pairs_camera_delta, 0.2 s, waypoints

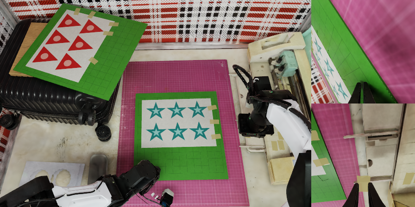R 318 102 859, 7 45 89, 99 4 -10, 17. L 4 233 875, 51 -7 86, -52 78 36, 3. Camera 902, -4 -46 -89

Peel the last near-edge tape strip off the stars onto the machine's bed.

R: position x=+66 y=-5 z=-2 rotation rx=-0.7 ry=-3.3 rz=-3.2 grip=-15 | L: position x=-5 y=+4 z=+3 rotation rx=-0.6 ry=-1.2 rz=+0.7 grip=-1
